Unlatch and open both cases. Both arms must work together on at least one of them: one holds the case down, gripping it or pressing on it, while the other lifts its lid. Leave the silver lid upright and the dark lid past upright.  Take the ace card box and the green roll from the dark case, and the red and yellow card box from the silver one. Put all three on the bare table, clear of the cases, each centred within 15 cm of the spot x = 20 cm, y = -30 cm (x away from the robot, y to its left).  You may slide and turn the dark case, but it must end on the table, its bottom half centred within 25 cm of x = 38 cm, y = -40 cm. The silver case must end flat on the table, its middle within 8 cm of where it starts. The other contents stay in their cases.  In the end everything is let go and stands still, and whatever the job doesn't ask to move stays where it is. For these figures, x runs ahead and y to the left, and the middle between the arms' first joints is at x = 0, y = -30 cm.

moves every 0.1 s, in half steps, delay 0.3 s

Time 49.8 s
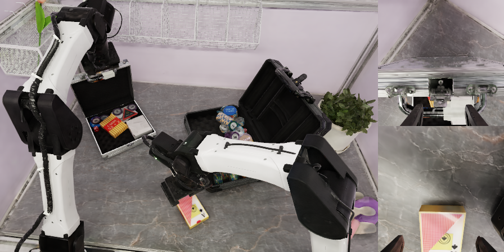C549 R497664328492599510585501552076 L430617411474584548587499549046

R569466532497442497500 L518518465529494517500
R569472521495436497500 L511534478531492517500
R568478517493432494500 L504544491533492518500
R570482518491432494500 L490552516531492515500
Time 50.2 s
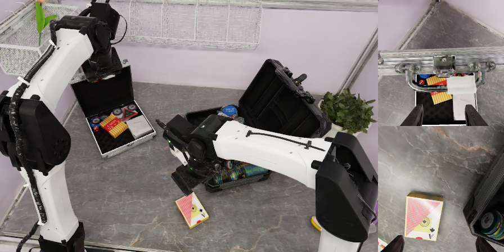C549 R506656334489599510575501566076 L434618402470579553588501548046

R570482518491432496500 L481556529526492512500
R571480522492432498500 L484532533521494509500
R572480524494430499500 L490510526515496507500
R574484525494430499500 L490498518511496507500
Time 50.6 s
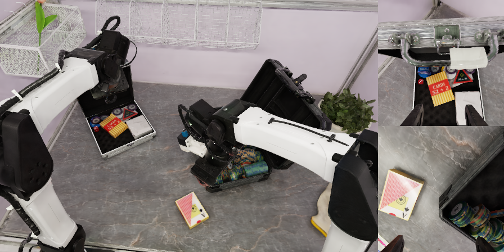C549 R517654338491599504554502584076 L435628399464571561587501549046

R576490525493430496500 L488506508504498509500
R580500526491432496500 L487510501500498508500
R582508526489432493500 L488514499496498509500
R560516515489446493500 L490512498496498507500
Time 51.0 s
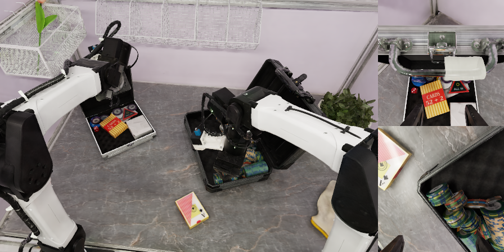C549 R530651343492600499529503596076 L435627402464566566586497550046

R557524513488450491500 L492510498
R556526515488452491500 L494510499
R560526517488456489500 L496510499
R548522515490468492500 L498508500
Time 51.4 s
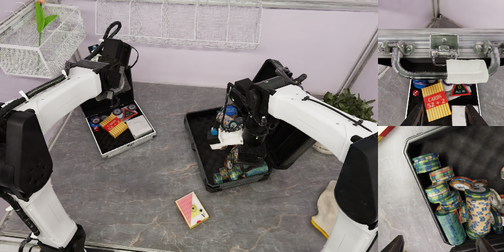C549 R541650347494600496505504600076 L434628402462565566586499551046

R543520512490470492500 L500506500
R537520508490472492500 L500506500
R537520508490476492500 L500506502
R536520506490480492500 L500506502
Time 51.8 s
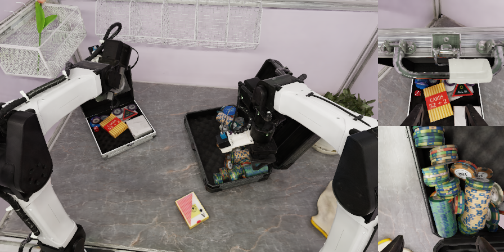C549 R547652349497600494489506599076 L434628402461565566586500551046

R534520505489482493500 L500506500
R530518505489482493500 L500504500
R530520505489484493500
R528520504489484493500
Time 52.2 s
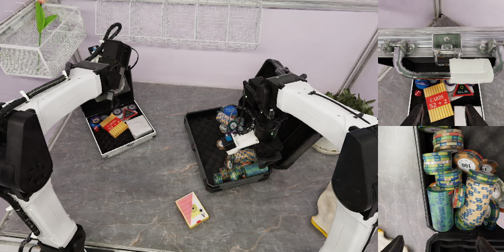C549 R551652351500600494480506598076 L433629402461565565586501551046

R524518501489486493500
R520518500489490493500
R516516500489494495500
R513516497489496495500
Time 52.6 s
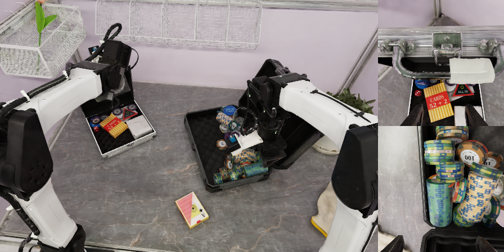C549 R554653352501600493474507596076 L433629402461565565586501551046

R513516497489496495500
R511516496489496495500
R511516496489496495500
R511514496491498496500
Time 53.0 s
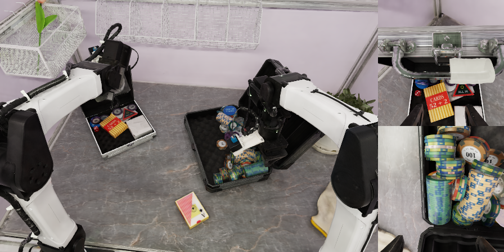C549 R554653352501600493473507596076 L433629402461565565586501551046

R510508494495498497500
R505500497
hold
hold
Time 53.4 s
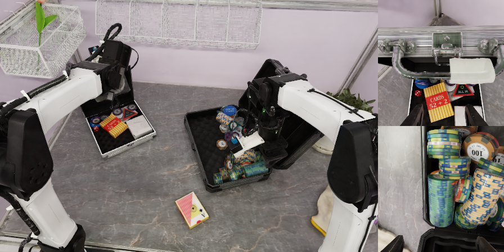C549 R555655352503599489472512595076 L433629402461565565586501551046

hold
hold
L492496519498502500500
L484492535498504500500
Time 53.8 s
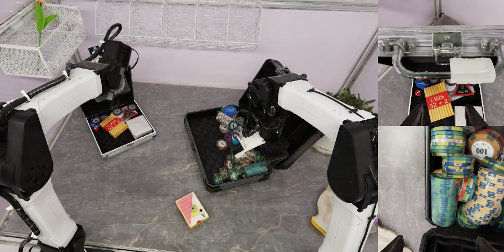C549 R556655352504599488471512595076 L433629402461565565586501551046

L476488552
L475480558
L476476560500506500500
L477478558500506500500
L474474562504504499500
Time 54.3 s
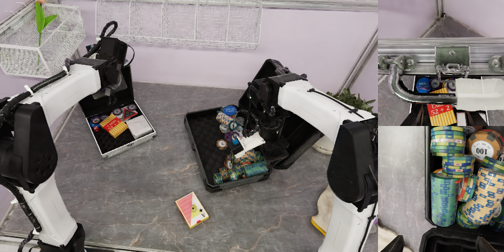C549 R556655352504599488471512595076 L429630408460566563585502552046

L472474561506502499500
L478476542508498500500
L485478523509492498500
L508488481505492497500
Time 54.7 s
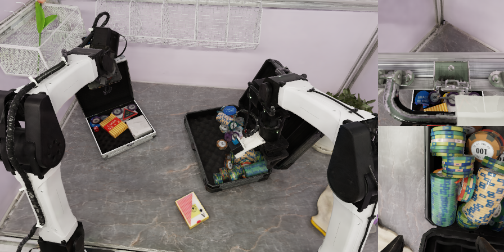C549 R556655352504599488471512595076 L424628417460567563585501552046

L524490456505490497500
L538498433502488498500
L537486436504490499500
L539476437509490496500
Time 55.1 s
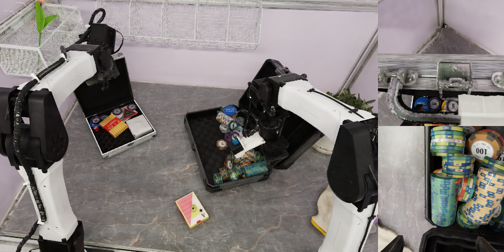C549 R556655352504599488471512595076 L422630417459567561583501555046

L535478434510488494500
L538490422508486493500
L530488437508488493500
L530506447504486493500
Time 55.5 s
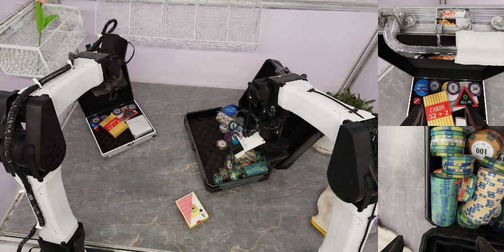C549 R556655352504599488471512595076 L429632407458569559582501557046

L525526454498484489500
L525546450494482489500
L519532459496486491500
L514544472492486490500
